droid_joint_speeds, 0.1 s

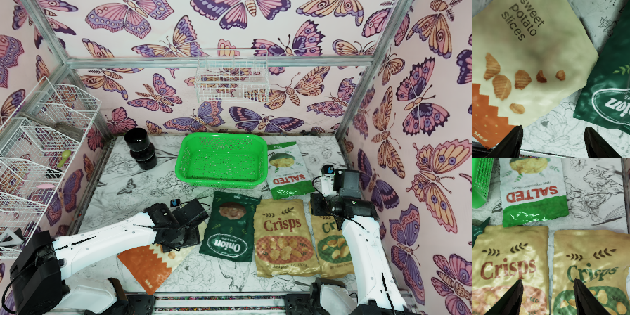R joints -9 61 50 -46 -5 -8, 275 -334 176, 55 0 -84, 1 -100 1, 54. L joints -53 82 55 -56 -11 -64, 180 118 101, 22 1 -98, 21 -98 4, 60. Camera -112 -54 895, 63 0 -78, -1 -100 0

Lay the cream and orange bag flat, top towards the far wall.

[0.00, 0.00, 0.00, 0.00, 0.00, 0.00, 0.41, 0.22, -0.10, -0.51, 0.38, 0.00, 0.06, 0.41]
